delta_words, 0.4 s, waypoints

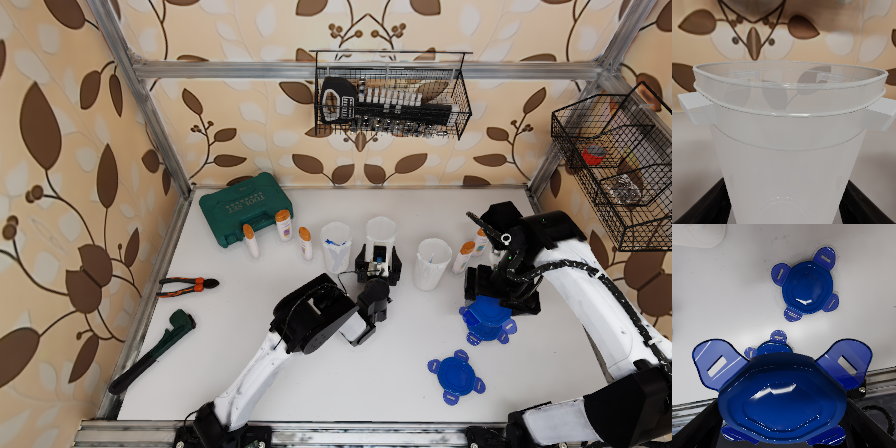R 309 693 341, 0 100 -1, 97 0 -26, 87. L 109 821 570, 12 -4 99, 99 -3 -13, 73. Camera 887, -1 78 63, 100 1 0

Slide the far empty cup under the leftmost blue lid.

R right 0 tipaway 0 close 7 L right 14 up 1 near 156 tipnear 2 cw 3 tipleft 1 close 11
